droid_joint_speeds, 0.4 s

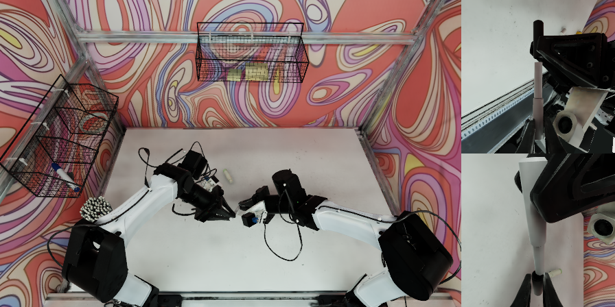R joints 38 90 47 6 -29 -77, 273 17 129, 24 82 -52, 65 26 71, 11. L joints -26 87 67 -58 50 -38, 213 61 178, -21 -76 -62, 22 -65 72, 10. Camera -119 56 880, 63 0 -78, 0 -100 0

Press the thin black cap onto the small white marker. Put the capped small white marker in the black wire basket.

[0.01, -0.01, -0.02, 0.03, 0.00, 0.02, 1.00, 0.00, 0.01, 0.02, 0.00, 0.00, 0.00, 1.00]
